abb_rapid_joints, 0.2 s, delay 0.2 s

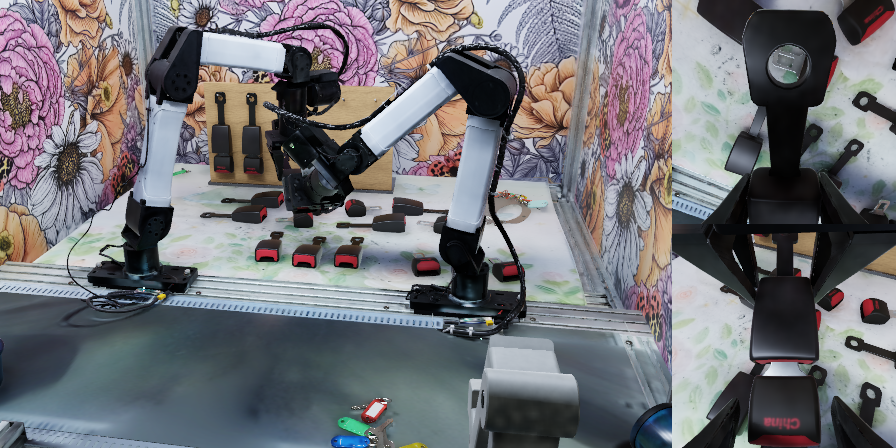R joints 80 82 41 -1 38 34, 172 23 126, 72 43 -54, 49 -87 -4, 67. L joints -44 106 94 -78 -5 -74, 257 71 151, 8 6 -99, 49 -87 -1, 47. Camera -1079 -254 595, 91 16 -38, 17 -99 0
T_ROB_R: MoveAbsJ [79.9,82.4,40.6,-0.7,38.2,33.9], vmax, fine, tool0;
T_ROB_R: g_MoveTo 67.1;
T_ROB_L: MoveAbsJ [-44.5,105.7,94.5,-78.1,-5.5,-74.1], vmax, fine, tool0;
T_ROB_L: g_MoveTo 47.0;

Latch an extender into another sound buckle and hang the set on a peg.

T_ROB_R: MoveAbsJ [76.2,59.9,32.1,-29.7,31.2,42.9], vmax, fine, tool0;
T_ROB_R: g_MoveTo 68.3;
T_ROB_L: MoveAbsJ [-31.6,97.3,89.7,-59.4,-19.0,-43.1], vmax, fine, tool0;
T_ROB_L: g_MoveTo 2.3;
